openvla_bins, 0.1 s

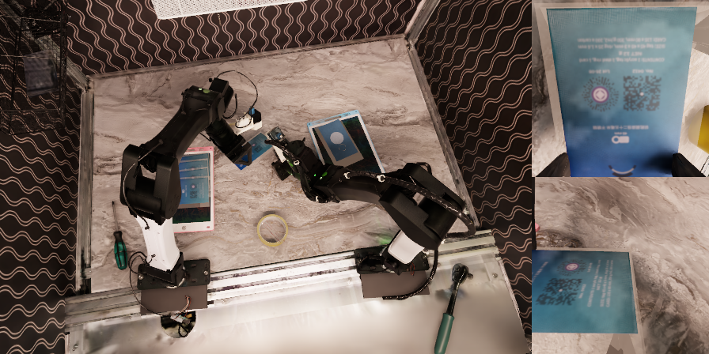R 29 -76 928, -49 -41 77, 77 -61 16, 0. L -72 -63 903, 40 48 78, 57 53 -63, 75. Camera 918, -2 -31 -95

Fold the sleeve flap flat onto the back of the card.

127 126 126 128 128 128 0 129 128 128 128 129 128 171
